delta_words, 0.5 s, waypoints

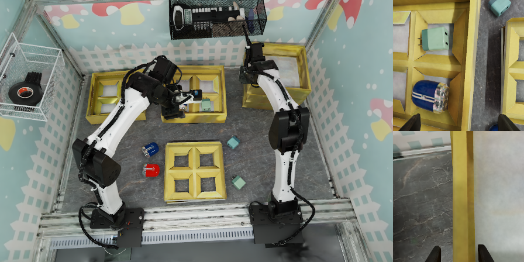R 230 827 689, 6 83 55, 99 0 -11, 29. L -59 739 478, 40 88 25, 8 24 -97, 66. Camera 979, 0 89 45, 100 0 0

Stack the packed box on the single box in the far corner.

R right 0 tipaway 0 close 1 L right 7 down 27 near 4 tipnear 3 cw 6 tipright 1 close 1
